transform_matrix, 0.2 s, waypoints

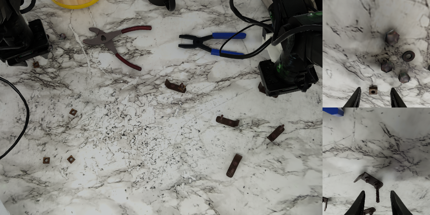R 348 -227 33, 0 0 -100, 22 -98 0, 37. L 428 316 21, 1 0 -100, 38 -92 1, 43. Camera -1 9 858, 35 2 -94, 1 -100 -1
right matrix: 0.976 0.220 0.001 0.348 0.220 -0.976 0.001 -0.227 0.001 -0.001 -1.000 0.033; gripper: 0.037
left matrix: 0.925 0.381 0.014 0.428 0.381 -0.925 -0.004 0.316 0.011 0.009 -1.000 0.021; gripper: 0.043

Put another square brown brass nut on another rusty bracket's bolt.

right matrix: 0.976 0.219 0.000 0.348 0.219 -0.976 0.002 -0.227 0.001 -0.002 -1.000 0.034; gripper: 0.038
left matrix: 0.924 0.381 -0.004 0.423 0.381 -0.924 -0.005 0.316 -0.006 0.003 -1.000 0.013; gripper: 0.044
